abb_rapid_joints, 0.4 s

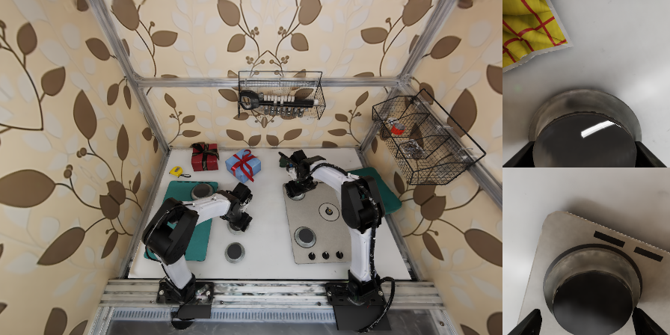R joints 21 122 93 -53 0 -2, 408 -149 49, 13 5 -99, 39 -92 1, 80. L joints -33 100 56 -35 0 -2, 273 126 27, 15 -10 -98, -52 -85 0, 79. Camera -117 54 888, 63 1 -78, 1 -100 -1
T_ROB_R: MoveAbsJ [20.6,122.3,93.4,-53.1,0.5,-2.1], vmax, fine, tool0;
T_ROB_R: g_MoveTo 79.7;
T_ROB_L: MoveAbsJ [-33.4,99.5,55.6,-35.4,-0.4,-1.7], vmax, fine, tool0;
T_ROB_L: g_MoveTo 78.6;

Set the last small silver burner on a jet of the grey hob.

T_ROB_R: MoveAbsJ [34.1,112.9,88.9,-54.7,0.0,-3.9], vmax, fine, tool0;
T_ROB_L: MoveAbsJ [-30.6,88.8,61.9,-52.0,-2.7,-13.7], vmax, fine, tool0;
T_ROB_L: g_MoveTo 71.4;
